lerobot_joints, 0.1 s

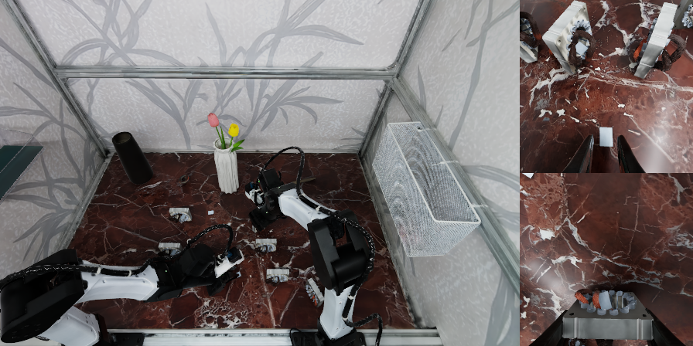R joints 22 107 73 -37 -9 -16, 372 -125 60, 24 27 -93, 64 -77 -6, 67. L joints -57 92 34 17 5 6, 193 -35 42, 30 -67 -68, -91 -41 0, 23. Camera -102 -110 867, 64 -1 -76, 0 -100 1
{"right_j1.pos": 22.5, "right_j2.pos": 106.8, "right_j3.pos": 73.1, "right_j4.pos": -37.0, "right_j5.pos": -8.5, "right_j6.pos": -16.1, "right_grip.pos": 71, "left_j1.pos": -57.3, "left_j2.pos": 92.3, "left_j3.pos": 34.0, "left_j4.pos": 17.4, "left_j5.pos": 5.3, "left_j6.pos": 6.2, "left_grip.pos": 25}

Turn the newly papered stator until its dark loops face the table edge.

{"right_j1.pos": 25.1, "right_j2.pos": 104.2, "right_j3.pos": 71.9, "right_j4.pos": -32.1, "right_j5.pos": 1.1, "right_j6.pos": 0.7, "right_grip.pos": 61, "left_j1.pos": -57.3, "left_j2.pos": 92.3, "left_j3.pos": 34.0, "left_j4.pos": 17.4, "left_j5.pos": 5.3, "left_j6.pos": 6.2, "left_grip.pos": 26}
